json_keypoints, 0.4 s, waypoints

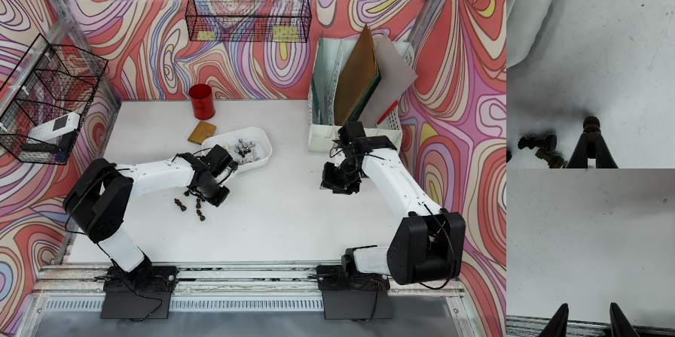R 227 -244 137, 14 21 -97, -20 -95 -24, 37. L 247 96 45, 18 -13 -98, -62 -79 -1, 9. Camera -196 -28 879, 56 1 -83, 0 -100 -1
{"right": {"points": [210.3, -269.9, 252.7, 232.5, -217.2, 143.4, 221.5, -271.1, 129.9]}, "left": {"points": [225.7, 110.7, 162.1, 238.2, 84.2, 44.8, 255.9, 106.8, 45.1]}}

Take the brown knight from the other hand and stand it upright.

{"right": {"points": [186.9, -298.4, 249.2, 227.3, -270.1, 136.1, 227.2, -327.6, 136.2]}, "left": {"points": [225.6, 111.2, 155.3, 237.2, 88.4, 37.6, 250.2, 103.6, 37.7]}}
